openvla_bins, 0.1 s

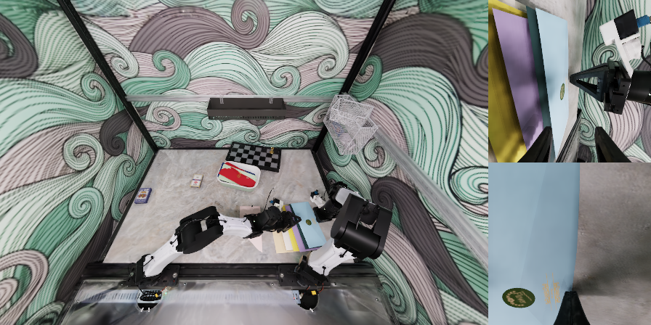R 374 287 786, -7 66 75, 98 -10 18, 0. L 246 280 739, 93 9 37, 33 -66 -67, 44. Camera 801, 0 -65 -76

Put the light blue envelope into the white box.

125 129 127 126 119 133 0 130 128 129 128 128 128 124
